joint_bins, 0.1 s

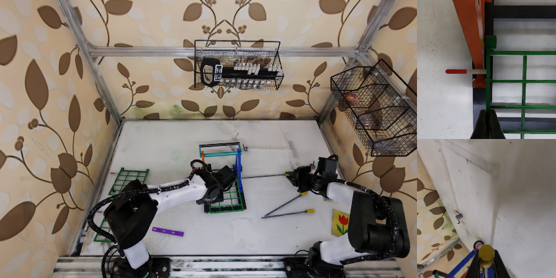R joints -12 86 35 -1 -32 75, 349 -287 64, 63 41 -67, -71 -6 -70, 13. L joints -52 98 66 -48 -16 -55, 246 65 74, 31 3 -95, 9 -100 0, 4. Camera -130 63 898, 63 0 -77, 0 -100 0

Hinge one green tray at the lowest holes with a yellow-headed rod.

130 128 128 129 129 129 0 128 128 128 128 128 128 0
